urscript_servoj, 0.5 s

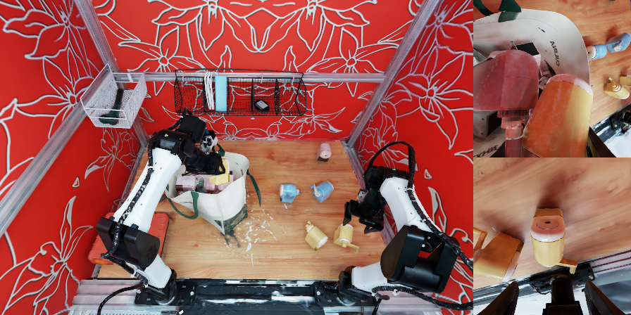R joints -17 83 68 -85 -1 7, 187 -357 137, -17 7 -98, -40 -92 0, 66. L joints -16 93 105 -78 19 -7, 323 140 282, 27 -43 -86, -29 -89 35, 56. Camera -135 67 880, 65 0 -76, 0 -100 0
servoj([-0.2893, 1.4528, 1.1831, -1.4901, -0.0096, 0.1249]) # right
rq_move(70) # right
servoj([-0.2874, 1.6226, 1.8345, -1.3535, 0.3237, -0.1297]) # left
rq_move(99) # left

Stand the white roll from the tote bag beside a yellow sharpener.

rq_move(67) # right
servoj([-0.5454, 1.3691, 1.6556, -1.0758, 0.1913, -0.1529]) # left
rq_move(212) # left
